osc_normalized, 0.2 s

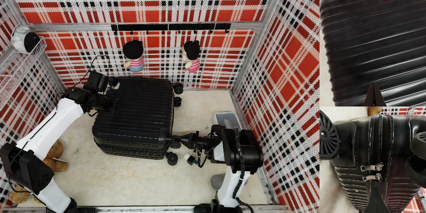R 317 -161 106, 28 96 -9, 2 9 100, 0. L 406 140 254, 53 -20 -82, -37 -93 0, 0. Camera -122 -67 885, 64 0 -77, -1 -100 -1

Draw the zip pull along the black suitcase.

[-0.001, -0.002, -0.001, -0.003, 0.001, -0.006, 1.00, -0.002, -0.003, -0.001, 0.000, 0.000, 0.000, 1.00]
